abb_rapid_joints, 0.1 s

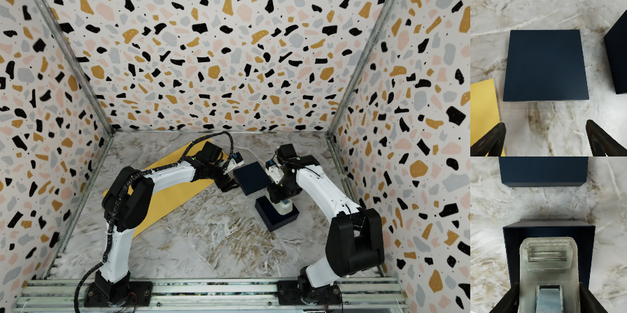R joints 13 87 68 -60 -3 -11, 293 -228 121, 17 8 -98, 42 -91 0, 54. L joints -35 122 88 -17 19 22, 408 -57 73, 28 -62 -73, -90 -43 1, 83. Camera -145 -44 875, 64 -3 -77, -1 -100 2
T_ROB_R: MoveAbsJ [12.8,86.9,68.2,-60.3,-2.6,-11.5], vmax, fine, tool0;
T_ROB_R: g_MoveTo 54.4;
T_ROB_L: MoveAbsJ [-35.5,122.2,88.2,-17.4,19.4,22.2], vmax, fine, tool0;
T_ROB_L: g_MoveTo 82.9;

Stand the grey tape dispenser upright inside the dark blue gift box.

T_ROB_R: MoveAbsJ [12.8,87.8,67.7,-60.4,-2.9,-11.1], vmax, fine, tool0;
T_ROB_R: g_MoveTo 40.4;
T_ROB_L: g_MoveTo 83.3;
